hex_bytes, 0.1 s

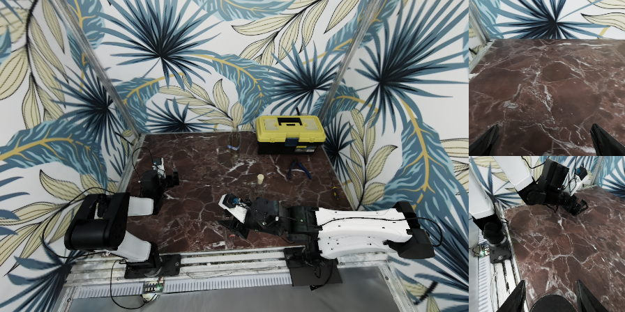R -32 577 219, -83 45 32, 36 0 93, 50. L -332 724 485, -8 41 91, 100 0 9, 94. Camera 813, 0 78 63, 100 0 0

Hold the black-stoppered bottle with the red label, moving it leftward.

8027FF7FC7F0803809775800800800800800800000
